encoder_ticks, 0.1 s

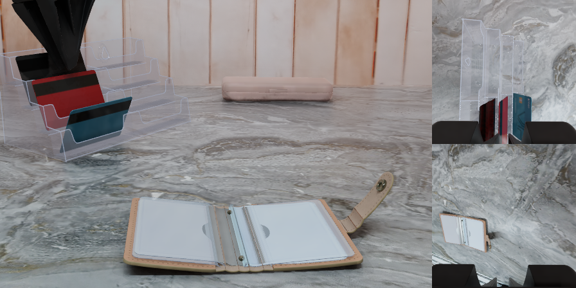R joints 3 95 81 -79 -20 -4, 238 -242 143, -5 34 -94, 10 -94 -34, 16. L joints -22 123 110 -56 11 10, 419 109 95, 25 -30 -92, -58 -81 11, 12. Camera -190 -52 187, 96 0 -29, 0 -100 0
2077,3125,2973,1150,1824,2000,16,1799,3449,3295,1414,2171,2167,12

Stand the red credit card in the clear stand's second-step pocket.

2077,3125,2973,1150,1824,2000,17,1732,3410,3297,1393,2032,2132,13
